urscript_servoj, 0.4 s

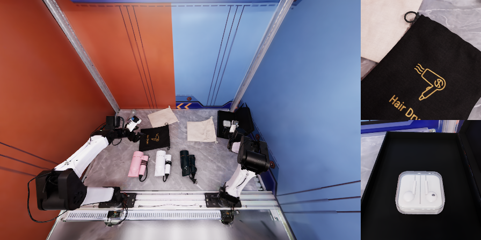R joints -22 111 45 44 -8 -5, 462 -464 66, 90 -21 -38, -22 -98 2, 75. L joints 0 82 61 -30 32 32, 368 214 175, 53 -54 -65, -70 -71 1, 84. Camera -54 -64 793, 65 0 -76, 0 -100 -1
servoj([-0.3782, 1.9446, 0.7817, 0.7599, -0.1377, -0.0812]) # right
rq_move(51) # right
servoj([-0.0053, 1.4295, 1.0657, -0.5199, 0.5612, 0.5640]) # left
rq_move(27) # left

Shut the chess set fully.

servoj([-0.4475, 1.7381, 0.5367, 0.9551, -0.2891, -0.1767]) # right
rq_move(50) # right
rq_move(24) # left
